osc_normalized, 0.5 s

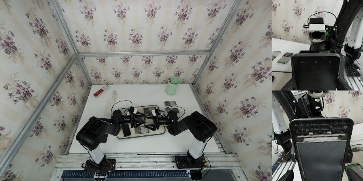R 238 -13 155, 0 100 1, 98 1 -20, 76. L 246 4 187, 0 -100 4, -98 0 19, 57. Camera -123 60 899, 67 -2 -75, -4 -100 -1

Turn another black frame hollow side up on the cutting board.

[-0.001, 0.007, -0.007, -0.006, 0.008, 0.001, -0.35, 0.000, 0.000, 0.000, 0.000, 0.000, 0.000, -0.15]
